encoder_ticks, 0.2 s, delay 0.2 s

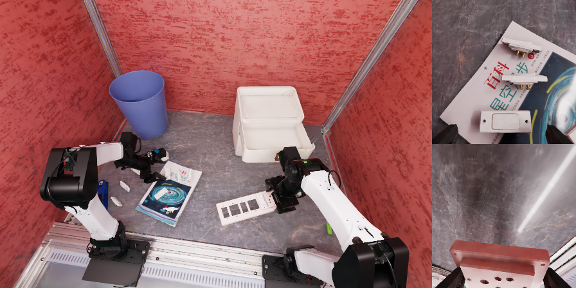R joints 14 72 56 -69 -10 82, 197 -229 132, 4 17 -99, -93 -36 -9, 69. L joints 8 99 53 -35 45 76, 315 226 65, 20 -68 -71, -96 -29 1, 79. Camera -114 -32 821, 62 4 -78, 10 -99 2
2203,2870,2685,1260,1940,2986,69,2135,3176,2648,1651,2558,2917,79

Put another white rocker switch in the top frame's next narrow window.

2203,2870,2685,1260,1940,2986,54,2116,3194,2619,1719,2551,2883,79
